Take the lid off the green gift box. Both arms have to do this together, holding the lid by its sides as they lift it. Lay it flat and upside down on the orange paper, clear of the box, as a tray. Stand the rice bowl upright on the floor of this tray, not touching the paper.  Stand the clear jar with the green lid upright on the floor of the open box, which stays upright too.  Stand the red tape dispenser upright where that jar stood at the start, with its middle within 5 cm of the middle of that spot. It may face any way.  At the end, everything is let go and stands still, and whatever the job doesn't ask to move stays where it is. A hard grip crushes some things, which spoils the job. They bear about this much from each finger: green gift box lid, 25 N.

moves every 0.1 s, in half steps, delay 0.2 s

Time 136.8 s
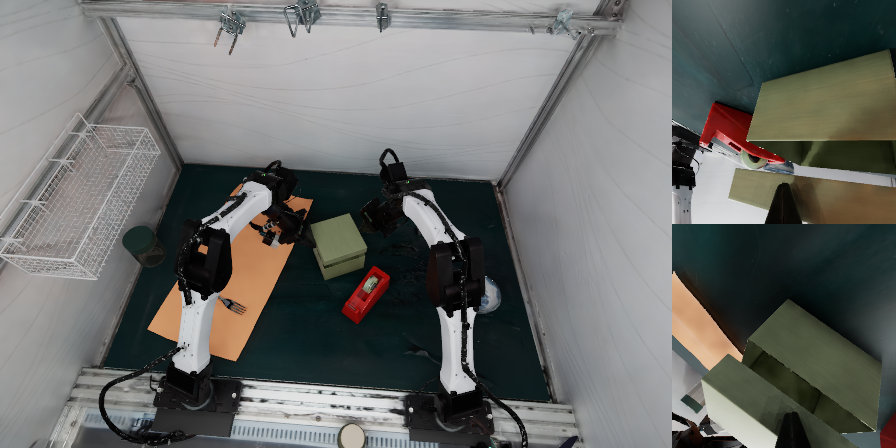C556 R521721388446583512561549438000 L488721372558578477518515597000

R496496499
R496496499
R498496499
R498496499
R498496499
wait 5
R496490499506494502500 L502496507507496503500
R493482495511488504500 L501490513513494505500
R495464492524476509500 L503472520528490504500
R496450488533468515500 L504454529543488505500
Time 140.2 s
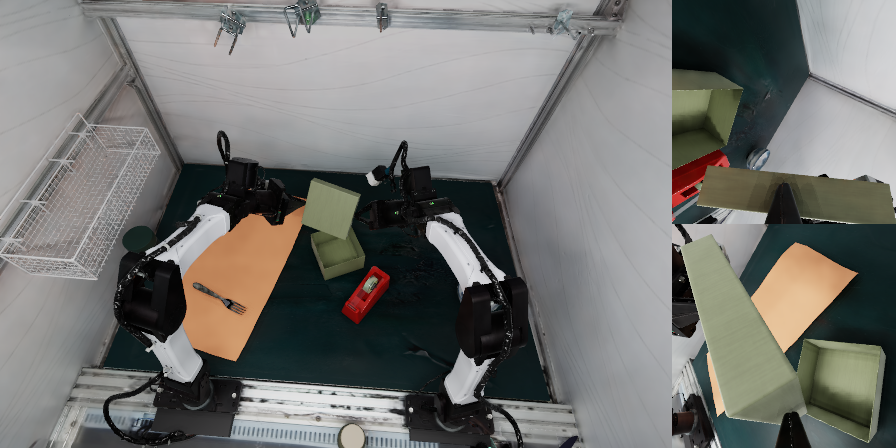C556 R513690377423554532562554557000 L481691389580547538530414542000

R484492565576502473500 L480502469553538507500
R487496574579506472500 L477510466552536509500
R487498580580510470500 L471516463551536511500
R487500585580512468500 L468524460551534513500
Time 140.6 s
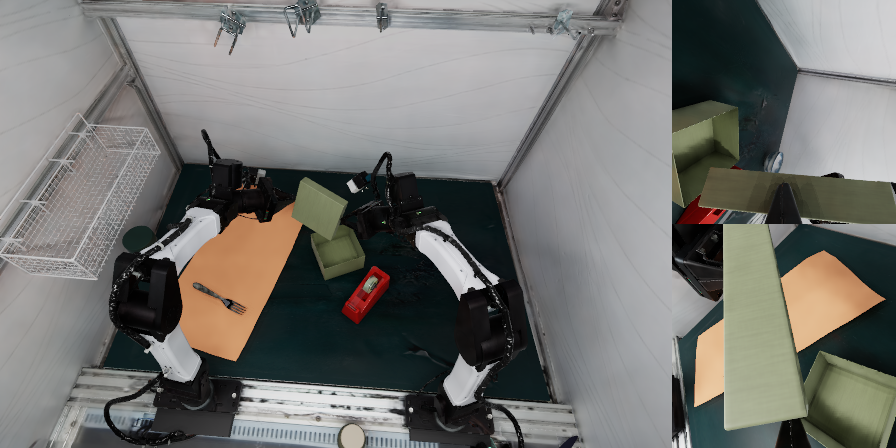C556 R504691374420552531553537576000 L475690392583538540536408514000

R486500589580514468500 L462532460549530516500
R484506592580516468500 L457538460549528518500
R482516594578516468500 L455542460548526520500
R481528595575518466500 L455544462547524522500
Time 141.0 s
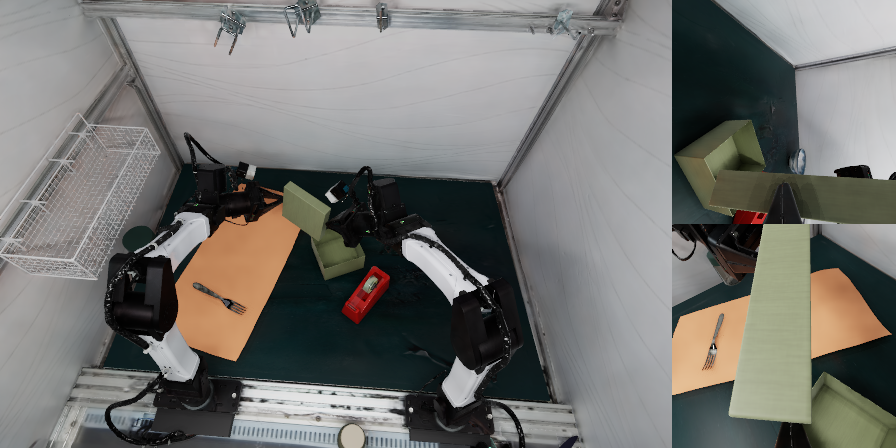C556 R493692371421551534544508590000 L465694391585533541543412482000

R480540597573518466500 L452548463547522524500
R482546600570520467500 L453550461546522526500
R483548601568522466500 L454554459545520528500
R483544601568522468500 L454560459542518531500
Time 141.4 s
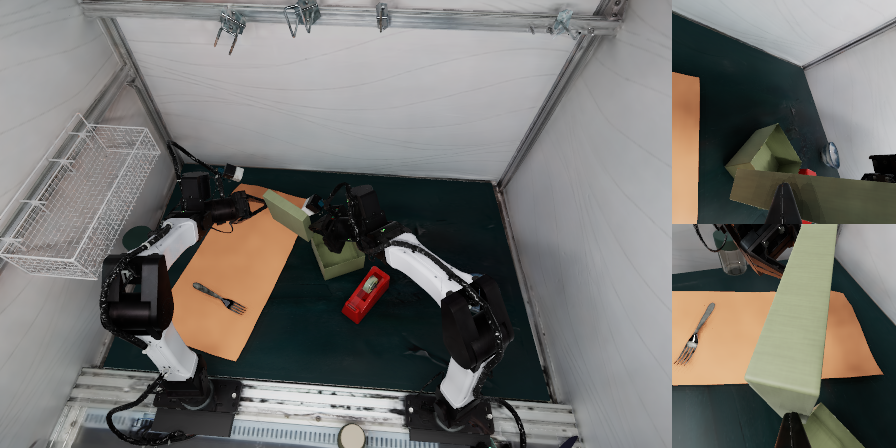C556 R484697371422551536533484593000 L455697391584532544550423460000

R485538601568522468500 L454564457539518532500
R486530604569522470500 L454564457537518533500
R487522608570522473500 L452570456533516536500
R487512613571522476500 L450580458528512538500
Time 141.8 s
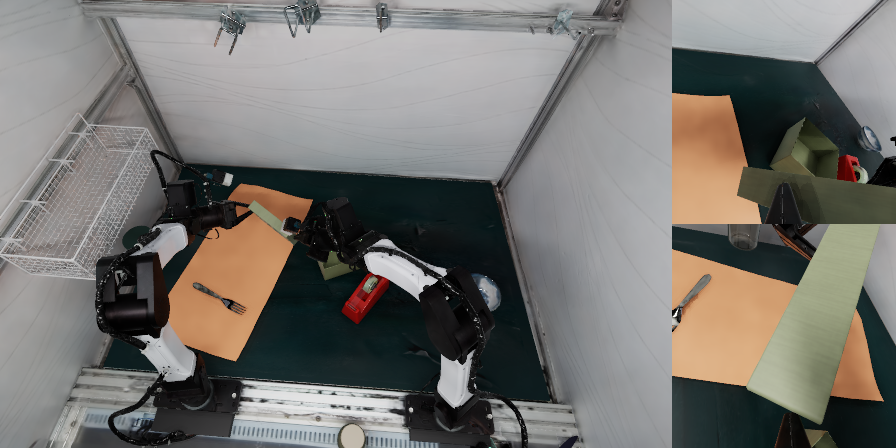C556 R473709368426556537516462591000 L445702390582531548557449435000

R490504616571524477500 L446588461525508541500
R492500617570524479500 L446592461522506543500
R495498616567524480500 L448596461518506543500
R501496616565526482500 L452596463514504542500
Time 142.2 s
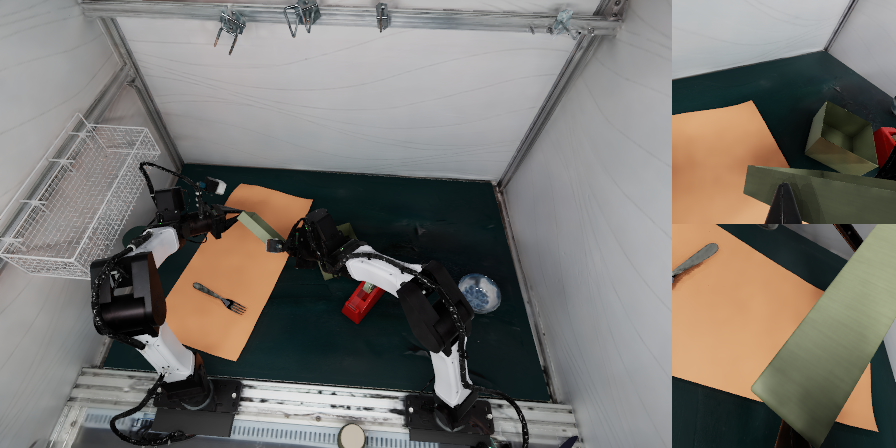C556 R464717368428558539500445583000 L437706389579533551560478423000

R512488616558530488500 L462592464504502536500
R519484614555530491500 L467594464496498533500
R522480613552532494500 L470594465492496531500
R523480614549532495500 L470594465489494530500
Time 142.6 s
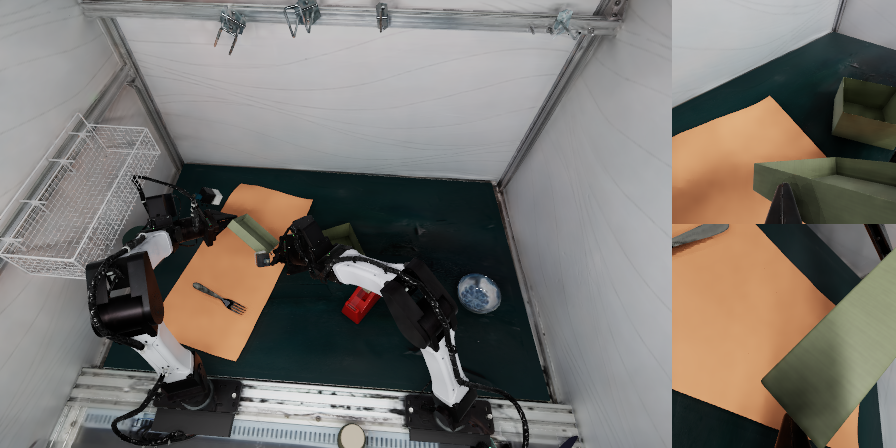C556 R460721369430558541489434574000 L433708388577535554557501418000

R522480611546534496500 L470590465486494527500
R526476608543534499500 L476584467483494523500
R526474608541534498500 L476584467481494521500
R528478607539534498500 L477588466479492522500
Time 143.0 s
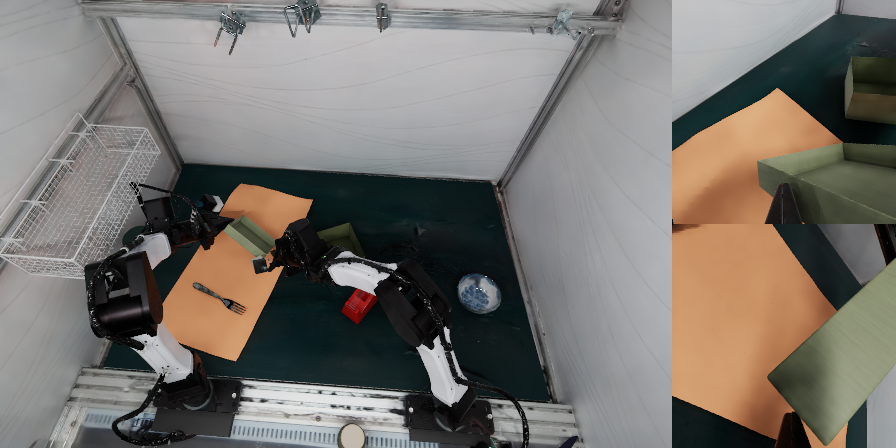C556 R458723369431558542483430569000 L431710388574537556555513418000

R526482606539534498500 L475590463477492521500
R531482604537536499500 L480588463475492516500
R534478603533538502500 L483584461472490513500
R538474604532540506500 L484580462469490510500
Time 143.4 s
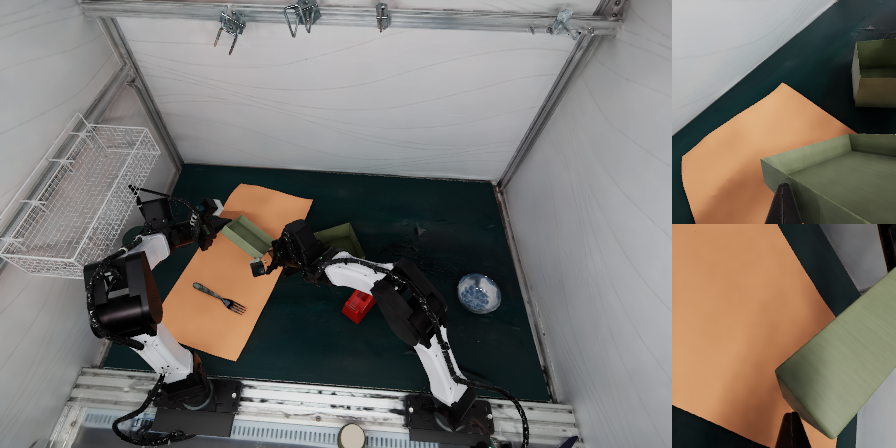C556 R456724369431558543478427565000 L429712388572539557553522418000

R539472607530540505500 L486578465467488507500
R539474607529540507500 L487576465466488506500
R540474605529542507500 L487576465464488504500
R534470596529538507500 L491568467467490503500
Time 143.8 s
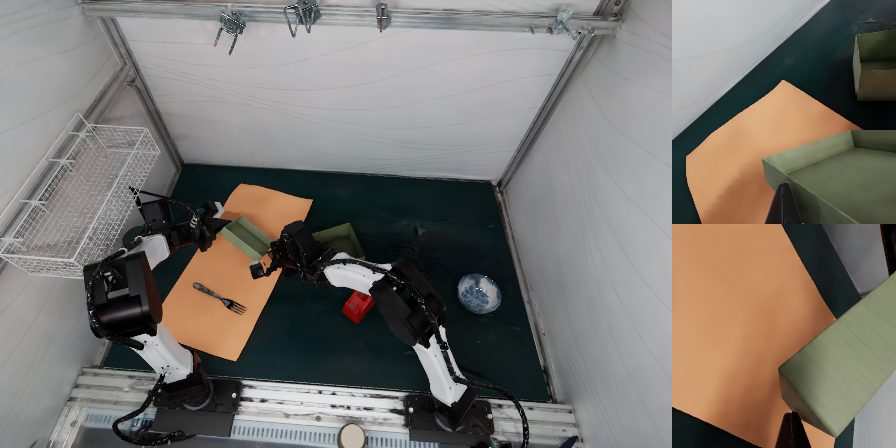C556 R456726370432559544478426564000 L428714387571541557553523418000

R529456588529536509500 L496554471473492503500
R517446568528528511500 L500532478482496502500
R504448546524520511500 L502514490489498500500
R493466519514512508500
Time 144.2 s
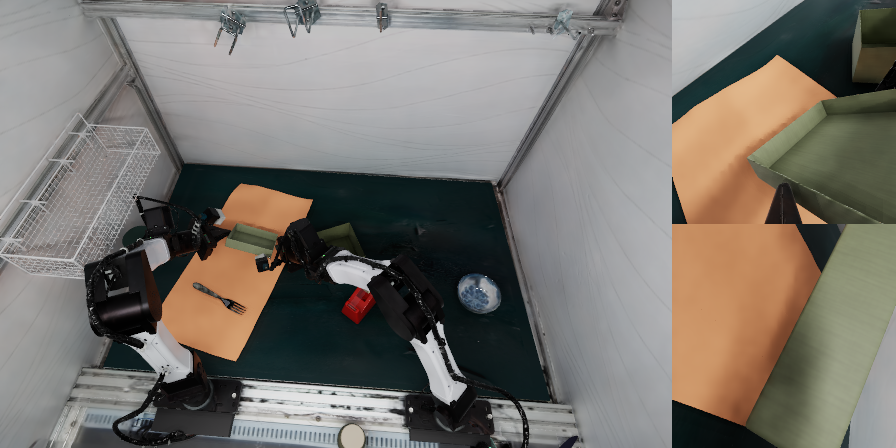C556 R462724381438554557486421560000 L427722383568550555556513418000

R491484501507504505500 L503492503
R492498493 L502488507506502500500
R492506486 L503488510506502500500
R493510485496496499500 L501488509506502500500
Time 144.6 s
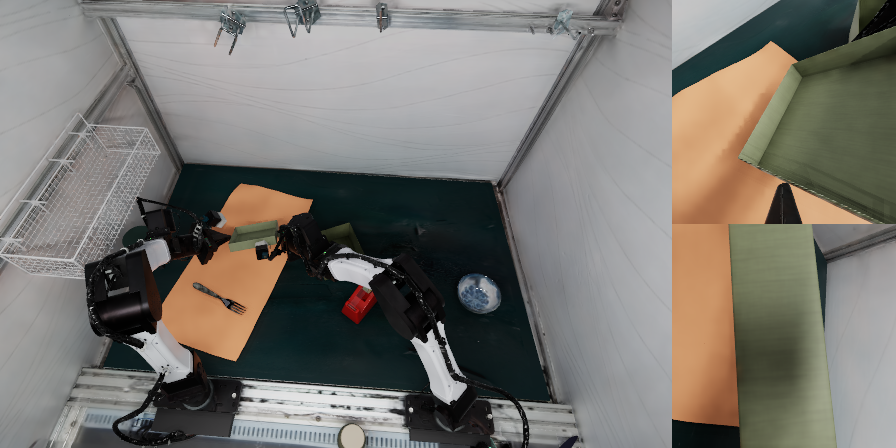C556 R462720385440548564492417555000 L427723382568551553557511418000

R493510485494496498500 L501488509506502500500
R495510485494496498500 L503486510506502500500
R495510485494496498500 L501488509506502500500
R495510485494496498500 L502488507506502500500
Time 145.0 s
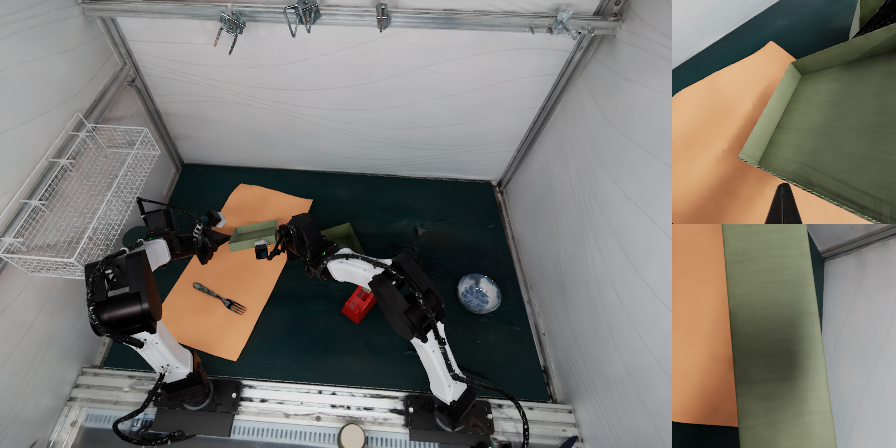C556 R462720385440548564492417555000 L427723382567551554557511418000

R496508488496496499500 L502490505
R495506490 L504494501
R497502492 L504496500
R498502495 L505498498
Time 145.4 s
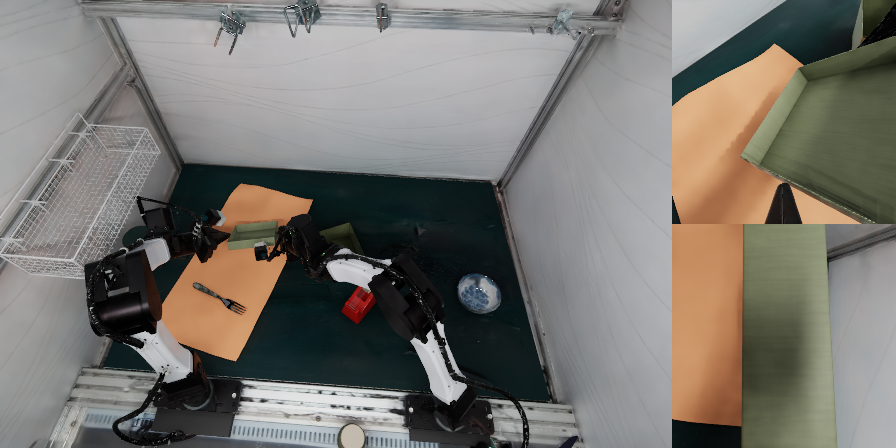C556 R461721384440549563491418556000 L426722383567550555556513419000

R498502495 L505498498
R498502495 L505498498
R498502495 L505498498
R497500497 L505498498
R496496499 L505498498
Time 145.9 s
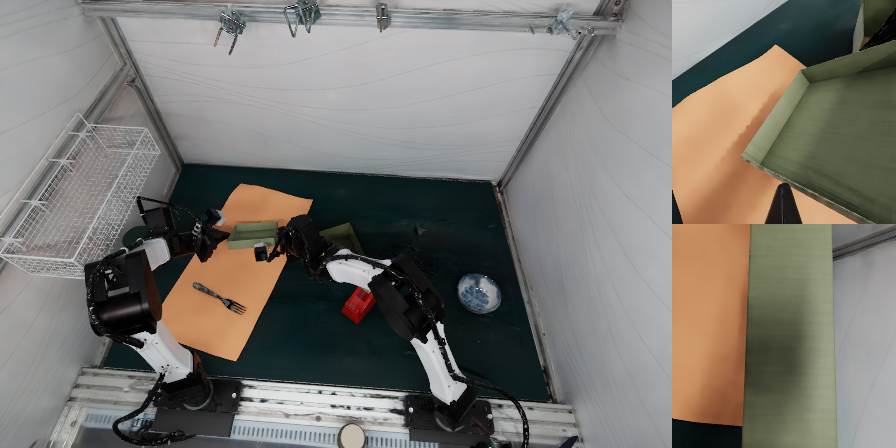C556 R461722383440550563491418556000 L426722383567550555556514419000

R498496499 L505498498
R498496499 L505498498
R498494499 L505498498
R497494501 L503498497
R497492501 L505498498
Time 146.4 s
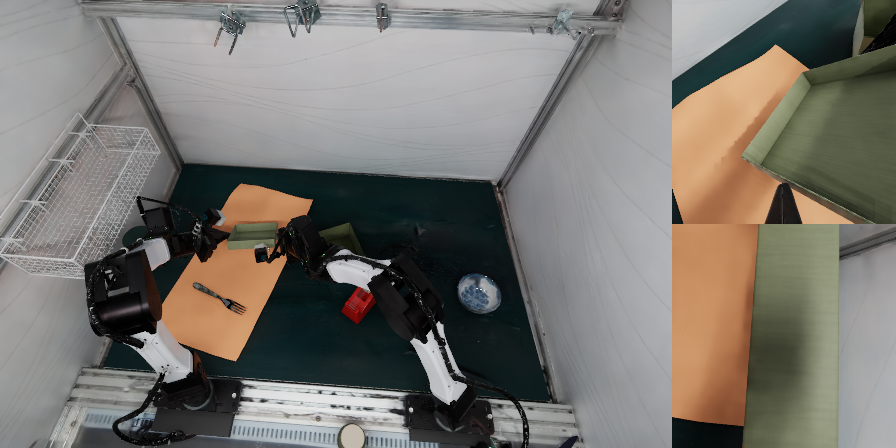C556 R461722383440550562490418557000 L426722383567550555556514419000

R497494501 L503498497
R495500502504498500500 L500504496503502503500
R492508503508496497500 L495508496506504507500
R488518504512494492500 L489516494511506517500
R483528504516492487500 L484524492514508525500
R478534507519490484500 L480530490516510532500
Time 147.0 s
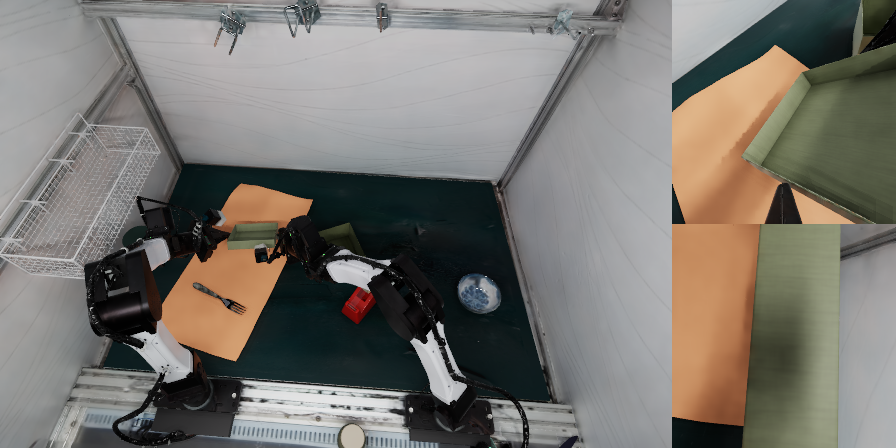C556 R461722383440550562489418556000 L426722383567550555554517418000

R476538506522490481500 L478536490514510535500
R476534508524490481500 L477540487514510537500
R478518513528492483500 L478542485512508537500
R481504523529494485500 L478544483509508538500
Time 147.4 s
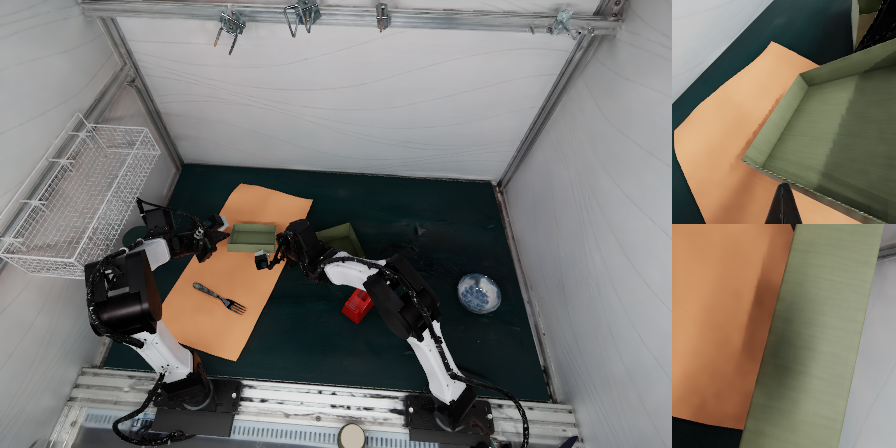C556 R459731380441554560476417551000 L425724384564553556544535417000

R486492531532496489500 L479546481509508540500
R488486538534498489500 L482544480509510540500
R492482544536500490500 L484544479506512541500
R493484547534502494500 L486546482504510536500
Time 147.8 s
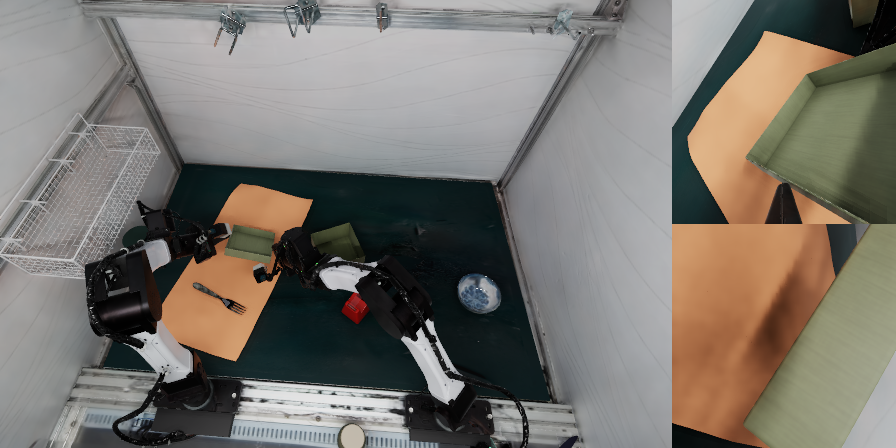C556 R457736378441556557464418544000 L424726383560557557531549419000

R494484549533504497500 L487550482501506530500
R494490549530508501500 L487560482498502523500
R497494548526510504500 L487570482494498517500
R501502543522512504500 L490576477488496510500
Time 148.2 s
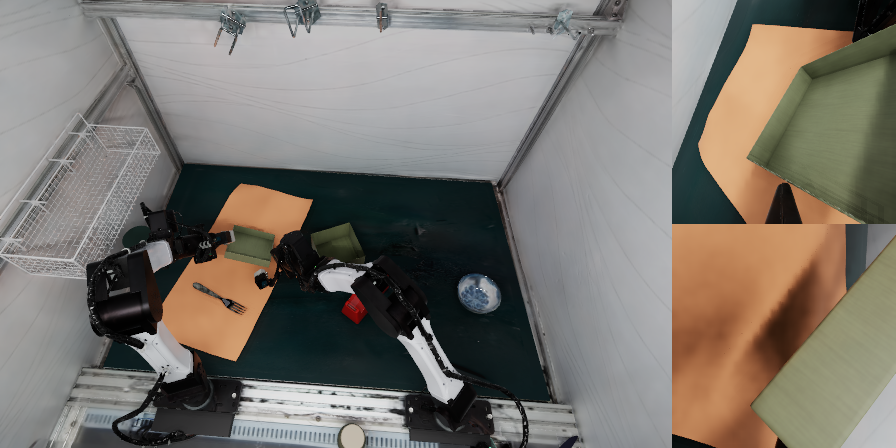C556 R456739378440555558459417537000 L423728384556558558520559422000

R503506537520514503500 L492584469483494506500
R506506534518514503500 L495586462480492503500
R508506529518514503500 L495586457478492502500
R506500528518512504500 L496576460476492502500
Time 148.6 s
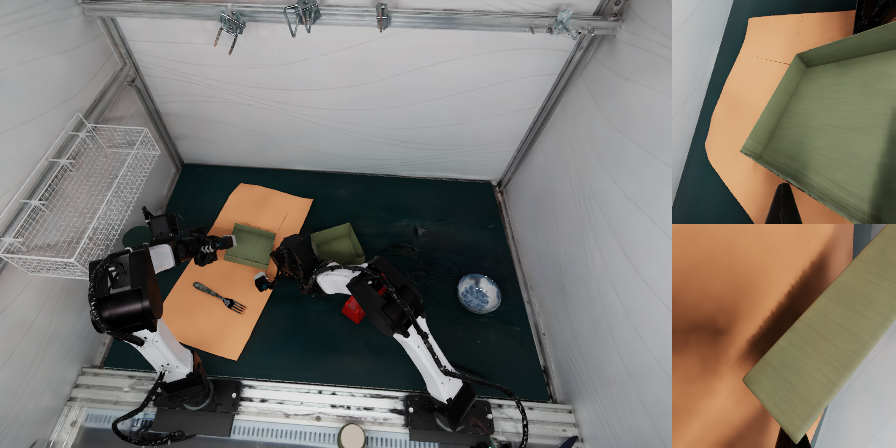C556 R456743379440554558459416536000 L423731384555558560517563424000

R507498526518512504500 L493572461477492500500
R505500526516510504500 L493568463477494500500
R508504524514510503500 L493568463477494500500
R506502524515510501500 L493564463477494500500
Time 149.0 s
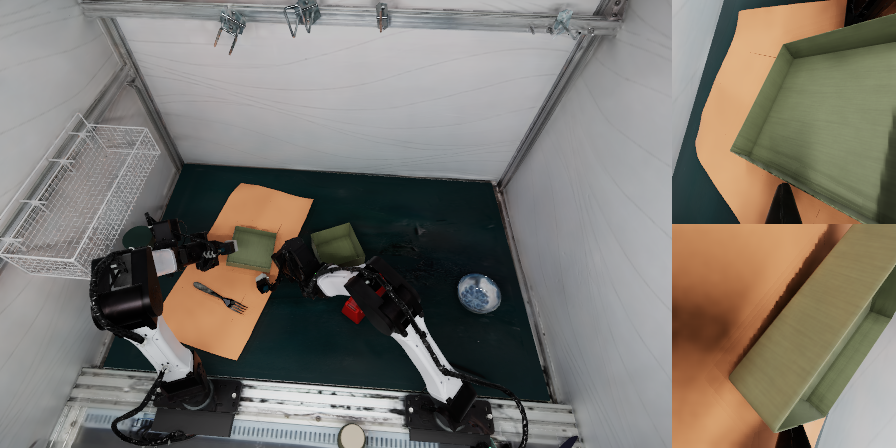C556 R457745379440553560460415535000 L423735383554558560517563424000

R509502522513510500500 L493562463477494500500
R511502521513510500500 L493564461475494497500
R516502521511510500500 L490562460475492497500
R519504522511510500500 L487558461475492497500
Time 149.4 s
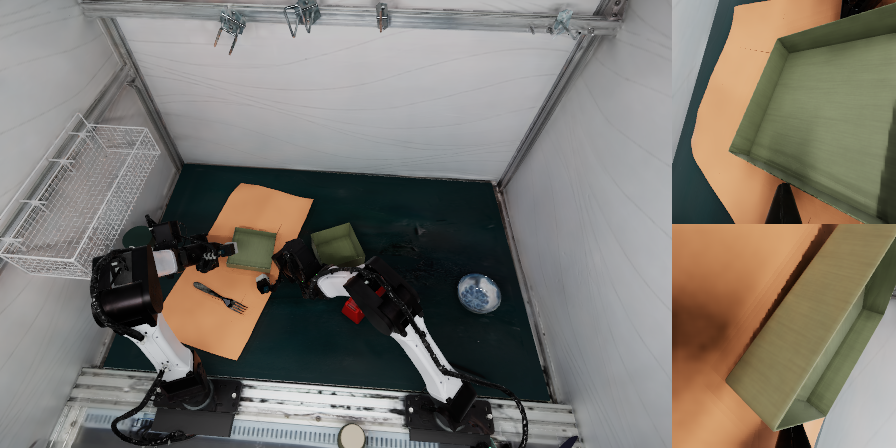C556 R457745379439552560461414534000 L422737383554559560517562423000

R519504522510510497500 L488550463477492498500
R518504522510510497500 L489546466479494499500
R518506522508510497500 L489546466479494499500
R517504523508510497500 L489546468477492498500
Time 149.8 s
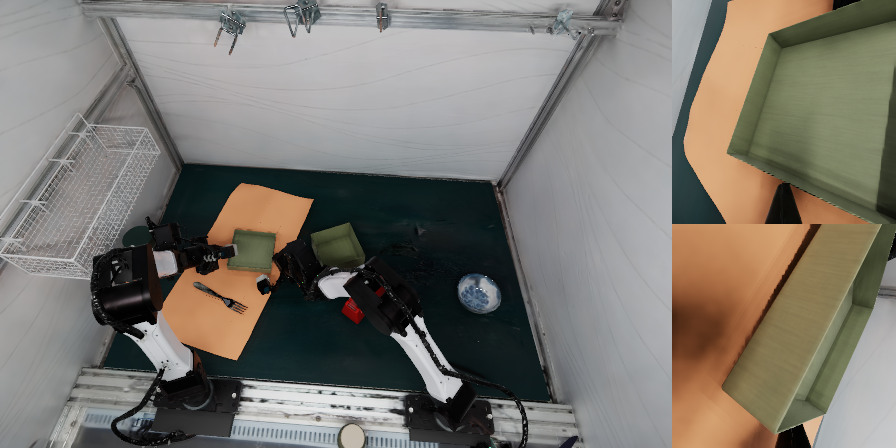C556 R457745378439551561462414533000 L422738382554560559517561423000

R517504523508510497500 L489544468478492496500
R518504522508510497500 L489544468480492497500
R518504522508510497500 L491538473482492497500
R516508519506510496500 L494522483489494500500
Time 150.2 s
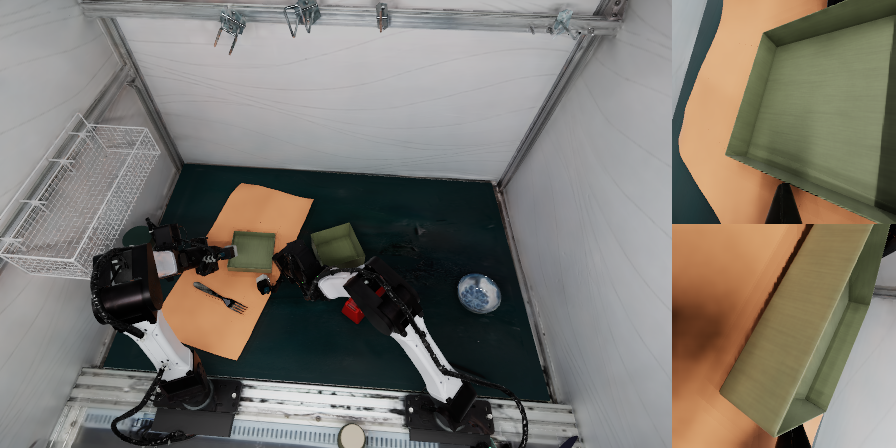C556 R457744379439549562462413532000 L421742379554562556518557420000

R516512515501508496500 L493506497495496502500
R515518510500506496500 L494506498
R515520506498506495500 L494504500
R513518505496504494500 L492504503
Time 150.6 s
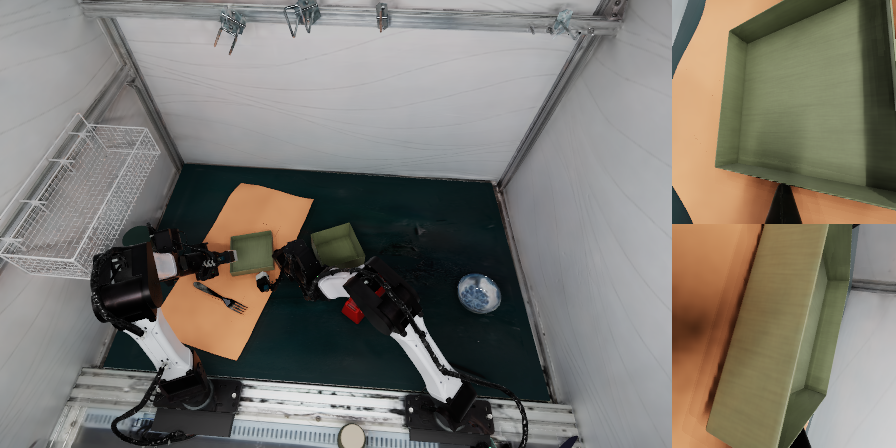C556 R457743381440546565464412529000 L422744377555564554519554418000

R514516503496504494500 L492502505
R512514502496504494500 L491500507
R512514502496504494500 L491500507
R512512502496504494500 L491500507
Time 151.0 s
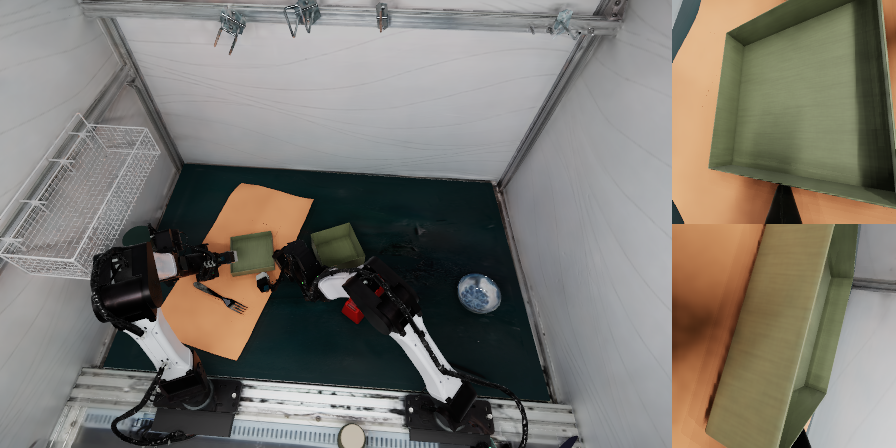C556 R457743381440547565464412530000 L422744377555564554520552417000

R511512504498504495500 L491498507
R509508504 L491498507
R507506503 L493496508
R506504502 L493494508
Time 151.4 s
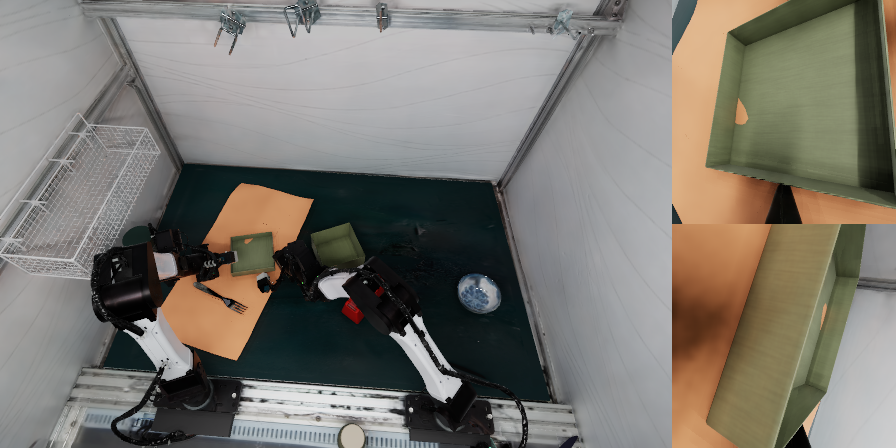C556 R458744381441548565462413531000 L422745377554565553519552417000

R504502501 L495494507
R504502501 L495494507
L495494507
L498496506
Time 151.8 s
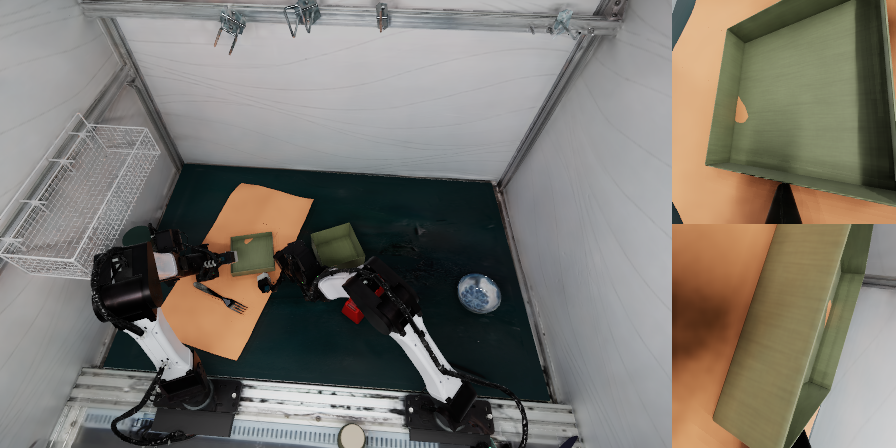C556 R458745381442549565462413531000 L421745377554565554519553417000

L499496504
L500496504
L499496502
hold
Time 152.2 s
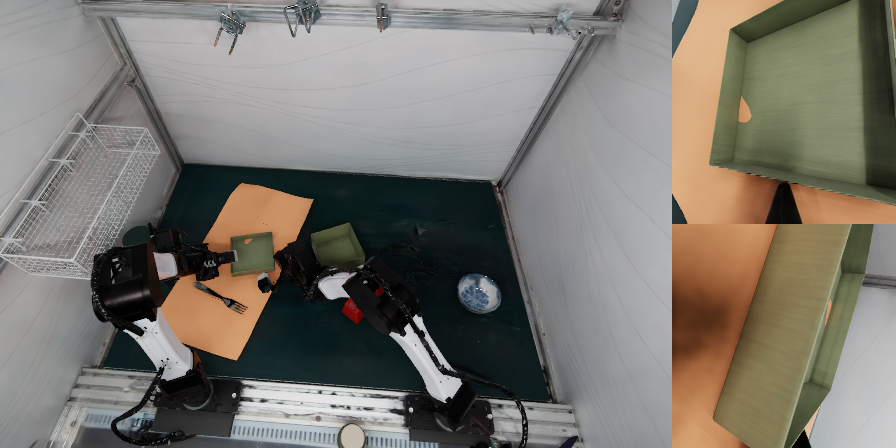C556 R458745381442549565462413531000 L421744378553565554519553418000

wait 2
R506496500 L493496497
R515490501 L485494494498500499500
R515472499498498499500 L484478492
R513450500498498499500 L485460490496502499500
R513408499496498500500 L488424498500500500500
R517374494493500502500 L491394507506498500500
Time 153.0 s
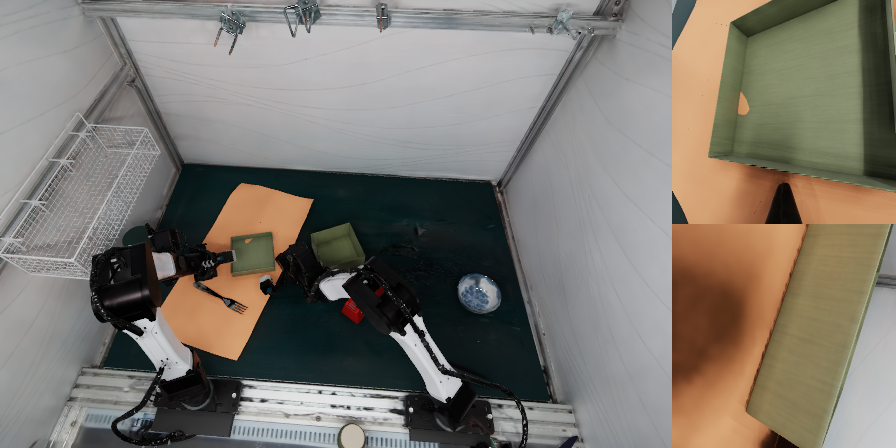C556 R460747380444552564460415533000 L419744377553566553521551416000

R533364487488502510500 L488408510504486501500
R546374479482506514500 L484440509498476499500
R561404474472508517500 L481472506488466498500
R571434469466510517500 L478486507486462497500
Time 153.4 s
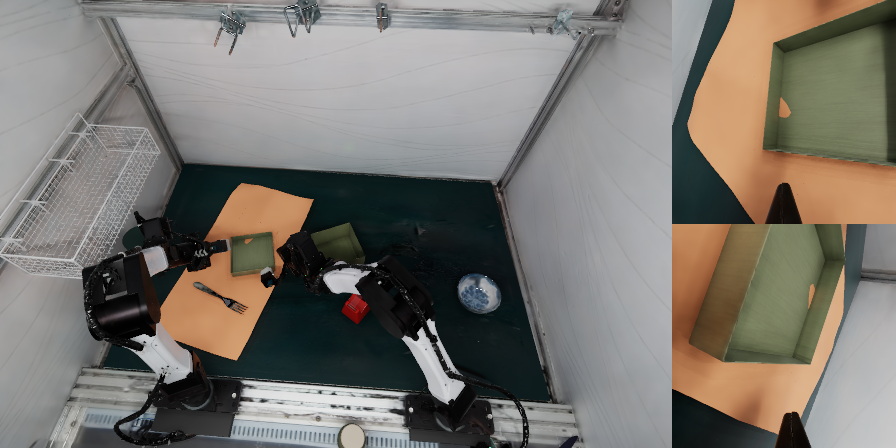C556 R464731380444553564461415536000 L417730380550564559523556420000

R577446465463512518500 L475482510491458496500
R577448465465512519500 L478478513494458498500
R577448465466514521500 L478480513496458499500
R577448465468516522500 L478482513499458497500
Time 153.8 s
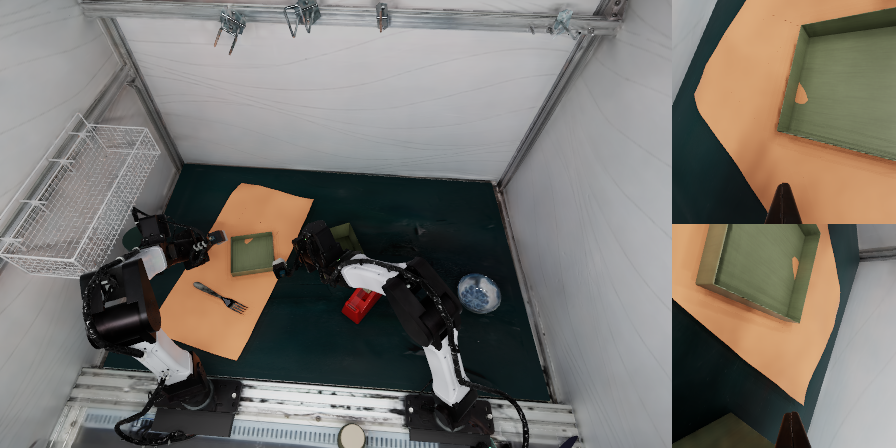C556 R479724377446560559470421553000 L413728381538567564541549423000

R575454464468516522500 L477482510499458497500
R575460464468516522514 L477480510501458496500
R578464463468518522507 L476476512503458497500
R576468462470518523500 L476476512505458498500
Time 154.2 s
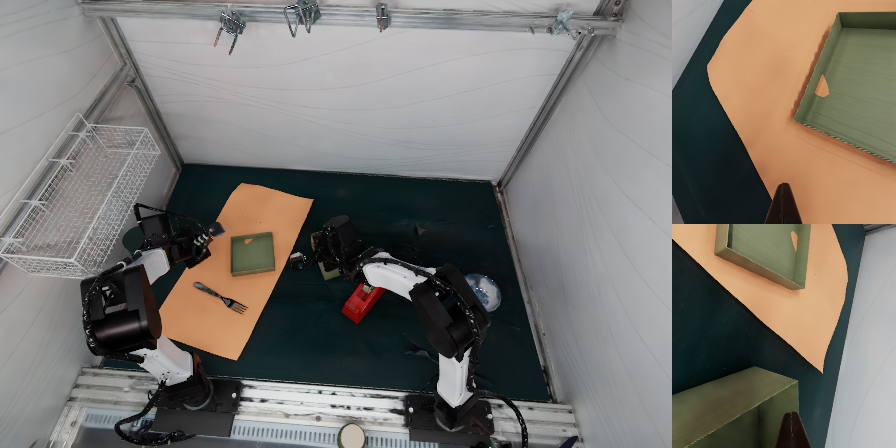C556 R490720374448563557480426564003 L411727382528569567554546430000

R579470461470518523504 L474476512506458496500
R577472461472518524507 L472476511506458496500
R575476460472518524500 L472474513508458497500
R576478458472520524507 L472472511510458497514
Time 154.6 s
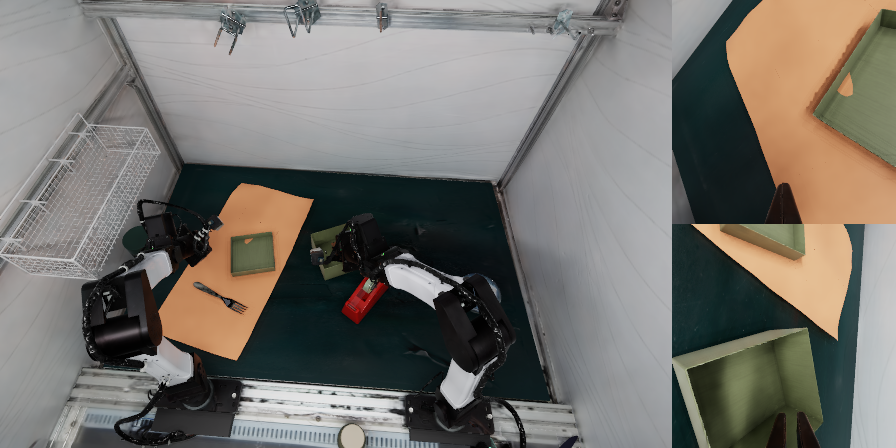C556 R505718371450567555494434575012 L408726384517569570568544441000

R574480457472520524507 L473472509510458495510
R574482457474520524505 L473472509510458495507
R573484455476520525508 L471470508512458496509
R573486453476520525508 L471470508512458496510
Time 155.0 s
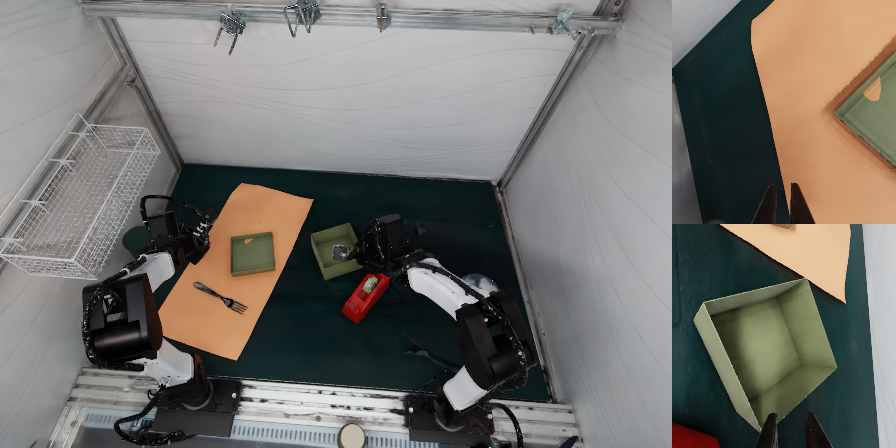C556 R521717368452569554512444582020 L405725384504568573580541457012

R571486452476520523500 L470470506514458497507
R571486452478522524508 L470468506514458497512
R570488450480522525508 L471468504514456497511
R569492447480522525505 L471466504516456497506
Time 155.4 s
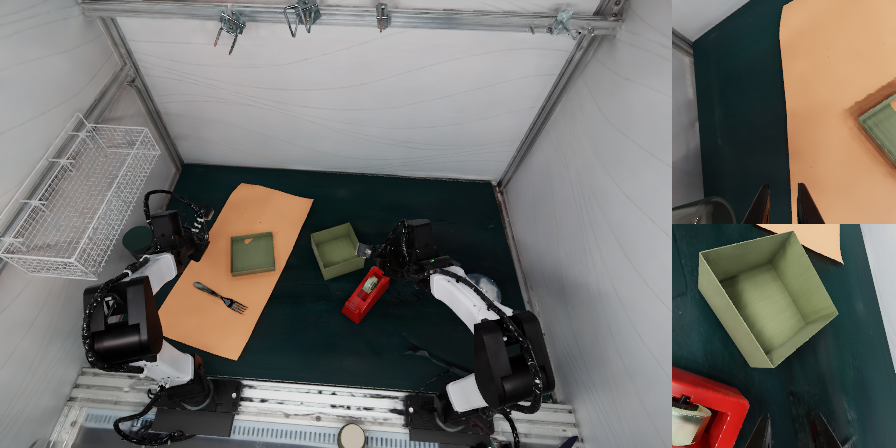C556 R535716363454570555528452583031 L402724385493568573588539473028

R567492446482522525509 L469466503516456497512
R565494446482522525508 L465466502518456498512
R562496444484520526500 L464466499518456498506
R560496443485522524505 L464466499517456500512
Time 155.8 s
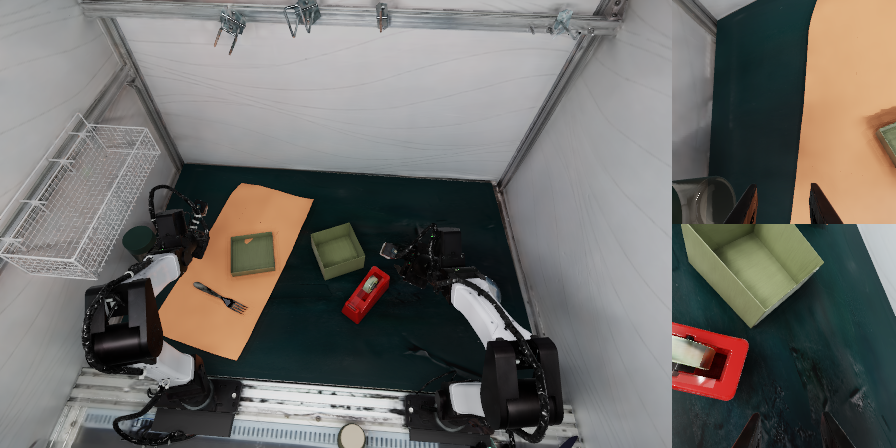C556 R548716359458570558542459581041 L400723385483567572592537488042

R558498443486522525505 L467466498517456500512
R556498442489522524500 L467464496519456501507
R555500439491522524500 L465464495519454501512
R553502439493522525500 L465464495519454501512
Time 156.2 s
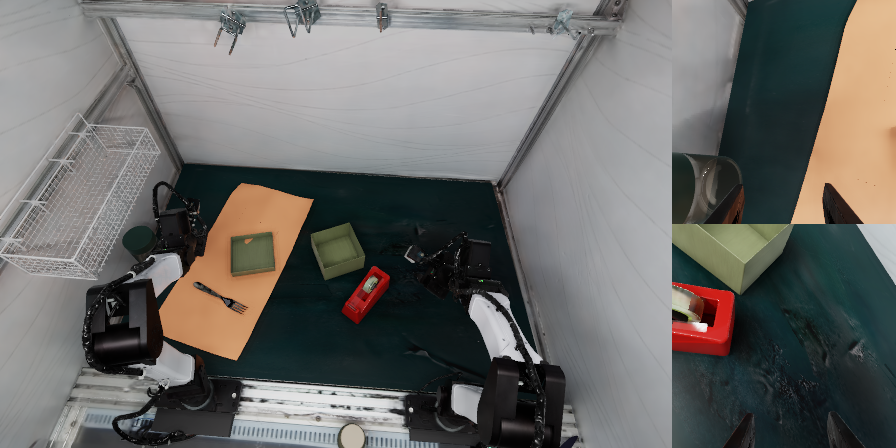C556 R562717353463570561558466574046 L397722384470565570593535507053

R549502439495520524500 L465464495519456501507
R547504439498520523500 L466464494519456501513
R544506440500518522500 L466464494519456501513
R542508441501518520500 L466464494517456500507
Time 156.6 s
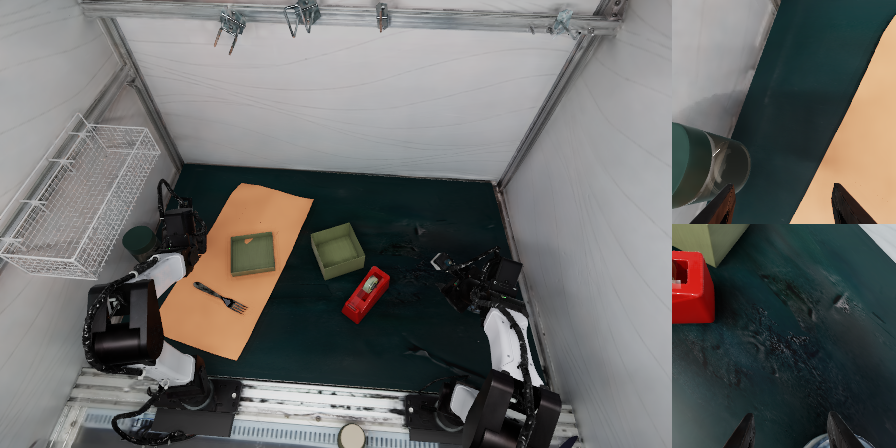C556 R576718346469569566573472562046 L393721382459562566591533526070

R539512442504518519500 L466466494516456502513
R537516441504518517500 L467468492516456502513
R531518446505516515500 L469476491514458503507
R515510461506508513500 L474484490509466504500
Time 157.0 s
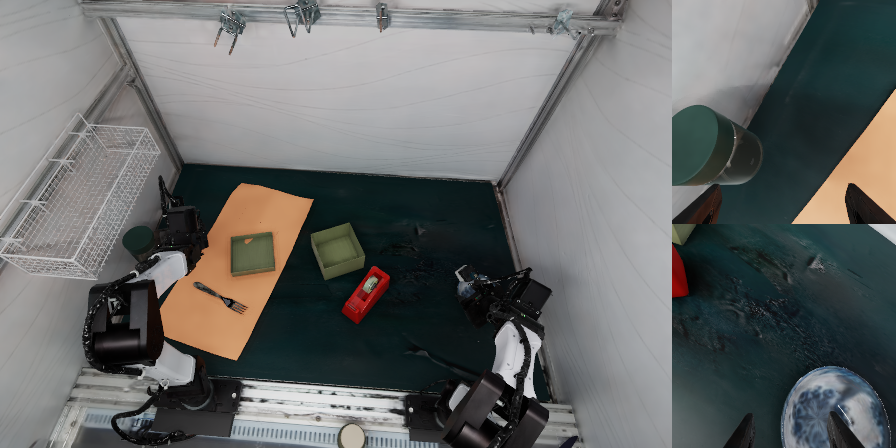C556 R588722337478567571584476548046 L390717381448559562585529544089

R493500478507500511500 L470484489510460502506
R478494492507494511500 L467482485515454501506
R472494494504492512500 L463480484516446502500
R472494496504492512500 L463482480518442503500
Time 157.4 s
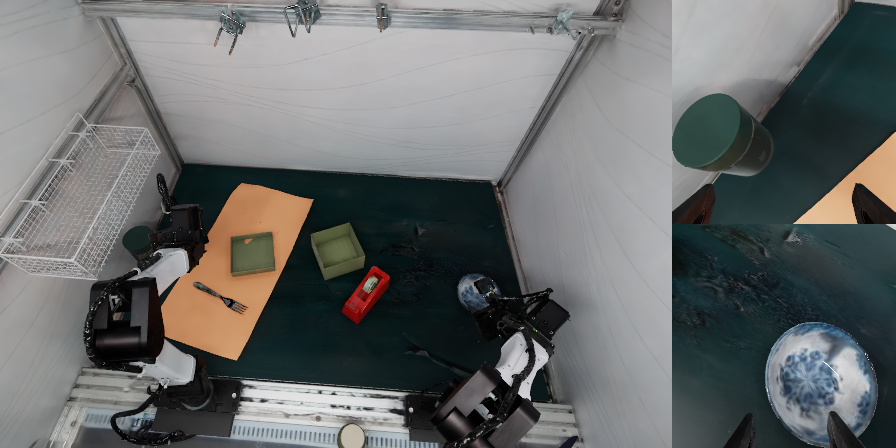C556 R594724333483567573588477542046 L387717380438557554576524561094

R474492495505492510500 L460486476518440503500
R474494495504494512500 L459488474518440503500
R478494496503494510500 L469488475514454503500
R484496496502496507500 L470488478514458503500
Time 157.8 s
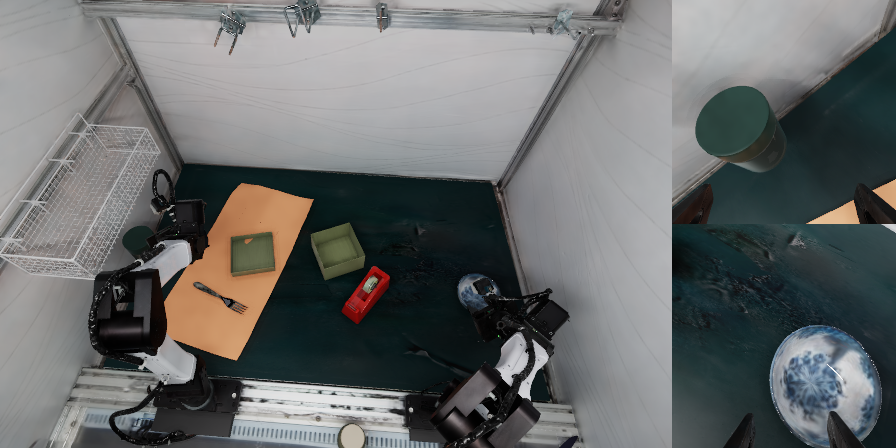C556 R592723332479565573587479544046 L383716379428555542558516580094

R493498497 L470490478513460505500
R496498499 L471490481513460505500
L471494481513460505500
L471492481513460505500
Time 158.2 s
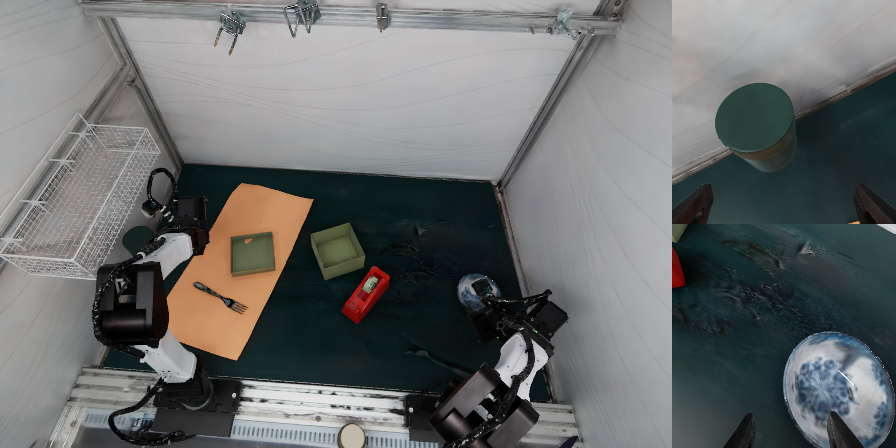C556 R590723332477564573587481545046 L381716378424554535547509588094

L468492482513460505500
L473492481509468505500
L477492481503476508500
L480492480498484510500
